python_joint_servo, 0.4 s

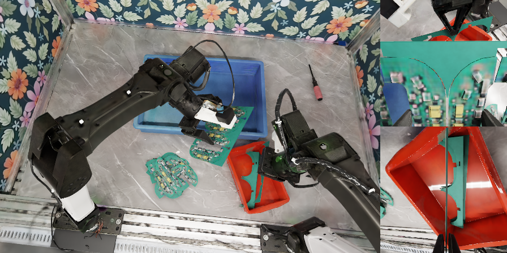R joints 27 67 54 -68 -12 38, 168 -183 130, 3 23 -97, -17 -96 -23, 2. L joints -38 106 93 -58 46 70, 248 -38 193, -27 -69 -67, -91 41 -6, 68. Camera -10 16 824, 38 2 -92, 10 -99 2
right.servo_j([0.474, 1.167, 0.950, -1.192, -0.201, 0.665])
right.gripper.move(0.002)
left.servo_j([-0.655, 1.851, 1.616, -1.012, 0.803, 1.216])
left.gripper.move(0.068)

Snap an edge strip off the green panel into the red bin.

right.servo_j([0.474, 1.167, 0.950, -1.192, -0.201, 0.663])
right.gripper.move(0.000)
left.servo_j([-0.654, 1.844, 1.620, -0.994, 0.801, 1.234])
left.gripper.move(0.064)
